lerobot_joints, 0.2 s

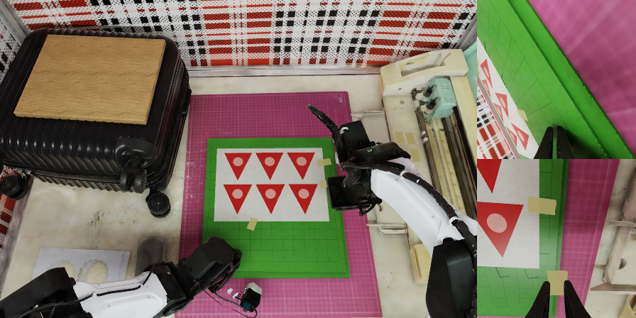R joints 16 101 71 -55 2 10, 328 -218 78, 9 -1 -100, 9 -100 2, 17. L joints -54 92 28 15 -6 84, 220 29 22, 47 -47 -75, -52 54 -66, 3. Camera 9 -13 902, 46 4 -89, 1 -100 -4
{"right_j1.pos": 16.1, "right_j2.pos": 100.9, "right_j3.pos": 71.2, "right_j4.pos": -54.8, "right_j5.pos": 1.9, "right_j6.pos": 9.7, "right_grip.pos": 19, "left_j1.pos": -53.7, "left_j2.pos": 91.5, "left_j3.pos": 28.0, "left_j4.pos": 14.9, "left_j5.pos": -6.4, "left_j6.pos": 83.9, "left_grip.pos": 3}

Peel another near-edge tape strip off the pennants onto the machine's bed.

{"right_j1.pos": 2.7, "right_j2.pos": 104.2, "right_j3.pos": 77.2, "right_j4.pos": -60.1, "right_j5.pos": 0.2, "right_j6.pos": -3.7, "right_grip.pos": 2, "left_j1.pos": -53.7, "left_j2.pos": 91.7, "left_j3.pos": 27.9, "left_j4.pos": 13.8, "left_j5.pos": -6.2, "left_j6.pos": 83.8, "left_grip.pos": 3}
